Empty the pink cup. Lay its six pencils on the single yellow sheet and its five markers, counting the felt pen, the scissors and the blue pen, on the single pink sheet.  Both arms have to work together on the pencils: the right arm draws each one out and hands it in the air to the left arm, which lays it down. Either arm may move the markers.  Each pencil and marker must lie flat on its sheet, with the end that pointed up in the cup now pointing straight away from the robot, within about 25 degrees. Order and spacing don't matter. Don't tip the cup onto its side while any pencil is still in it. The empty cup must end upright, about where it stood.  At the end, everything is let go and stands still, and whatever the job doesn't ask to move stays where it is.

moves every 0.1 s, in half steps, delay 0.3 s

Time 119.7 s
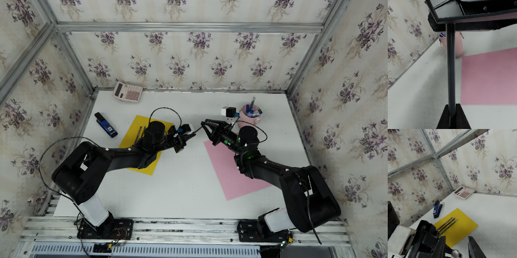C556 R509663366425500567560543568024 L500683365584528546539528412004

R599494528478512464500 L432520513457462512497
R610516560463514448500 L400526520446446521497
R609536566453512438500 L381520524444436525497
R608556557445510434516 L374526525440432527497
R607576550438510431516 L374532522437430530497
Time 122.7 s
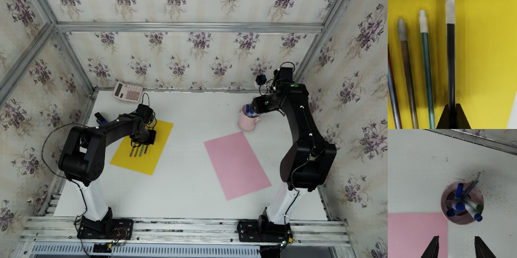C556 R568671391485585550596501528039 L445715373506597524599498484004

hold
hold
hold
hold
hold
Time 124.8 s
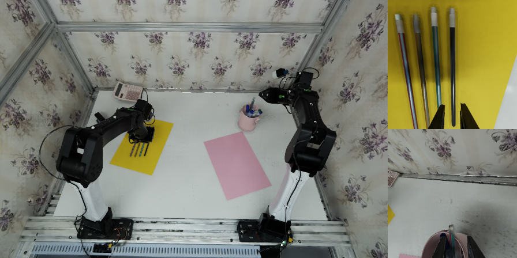C556 R578674414450555567586541531022 L443709371503598519599500485015

L504484509506500498500
L504498505
R499504498 L501504502
R499504498 L500506500
R499504498 L500506500
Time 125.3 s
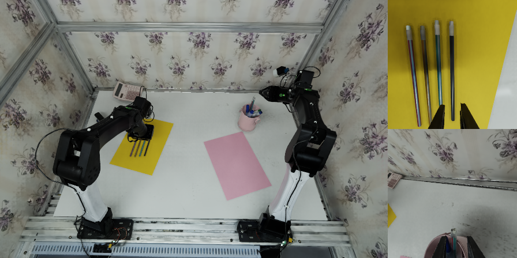C556 R578672415450553568586540532022 L443704372505597523599499485015

R499504498 L500506500
R499506498 L500506500
R499504498 L500506500
R499506498 L500506500
R500504500 L500506500
R500504500 L500506497
R502504499 L500506497
R502504499 L500506497
R502504499 L500506497
R492516503496502495500 L499506496
R482528509494502492500 L499506496
R478536514494502492500 L500506497
R480544517495502496500 L499506496
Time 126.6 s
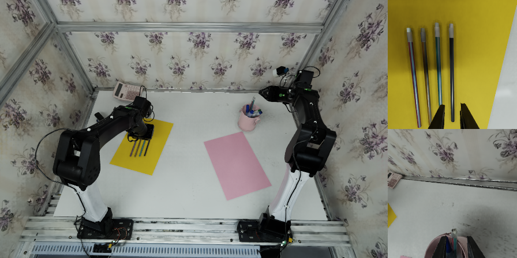C556 R578672415449553568586540532022 L444704373505597524599499485015

R488544517 L500506497
R496540515 L498506497
R498530514 L499504498
R497522512
R498518511
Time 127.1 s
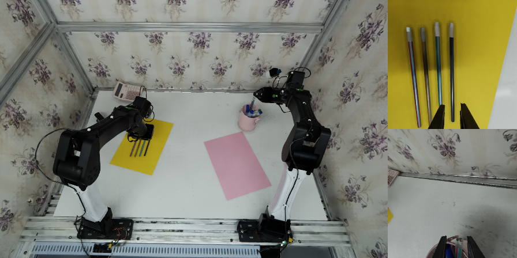C556 R573678417450556566586539532022 L444704373505597524599499485015

R499516508
R502514506
R502514503
R502512503
R504512502
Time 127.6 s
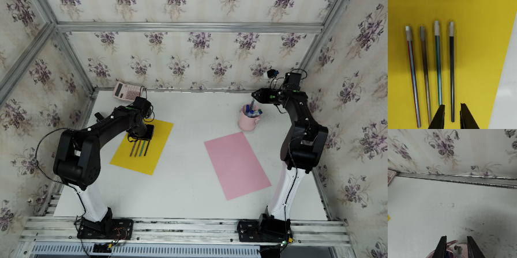C556 R572680419451556567587539532022 L444705373505597523599499485015

R501510502
R501508502
hold
hold
hold
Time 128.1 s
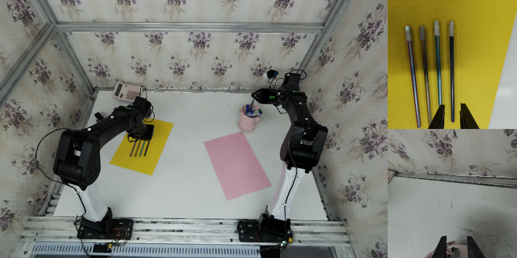C556 R572681419451556567587539531022 L444705373505597523599499485015

hold
hold
R500498500502500499478
R500496500502500499478
R500496500500500500492
hold
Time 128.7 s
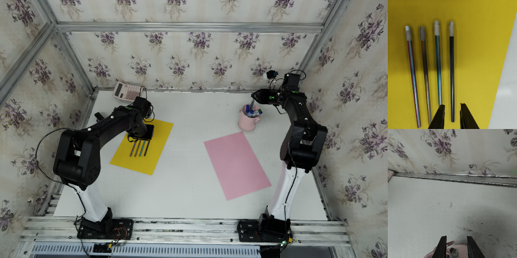C556 R572682419452557567587539530015 L444705373505597523599499485015

hold
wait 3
R502486503
R504472509
R505460516
R506454518
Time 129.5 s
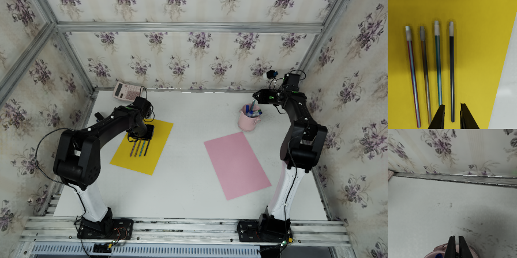C556 R572682419452557567587538530003 L444705373505597523599499485015

R507454520
R508456521
R506474511493500500497
R502496499491500502497
R500512487491500502497
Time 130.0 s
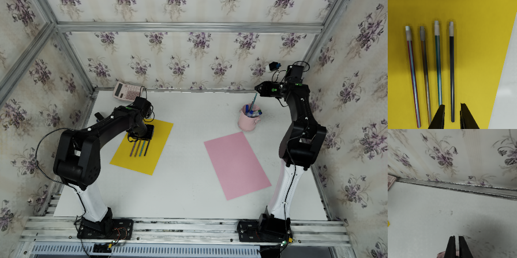C556 R573672424452555569587537532003 L444705373505597523599499485015

R501514492493500500497
R501510494
R502510496
R502508496
R502504499
